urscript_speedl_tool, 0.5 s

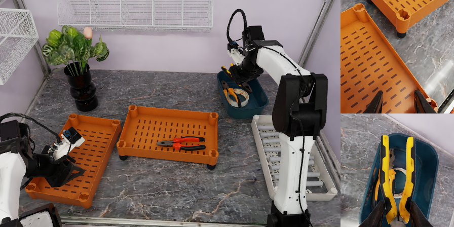R 267 626 790, 0 84 54, 91 -22 34, 35. L -269 664 424, 47 76 45, 70 -1 -71, 39. Camera 768, 0 72 69, 100 -1 0

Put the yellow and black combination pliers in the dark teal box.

speedl(in_tool([-0.041, 0.034, 0.129, -0.10, -0.03, 0.15]), a=5) # right
rq_move(255) # right
speedl(in_tool([0.000, 0.000, 0.000, 0.00, 0.00, 0.00]), a=5) # left
rq_move(139) # left
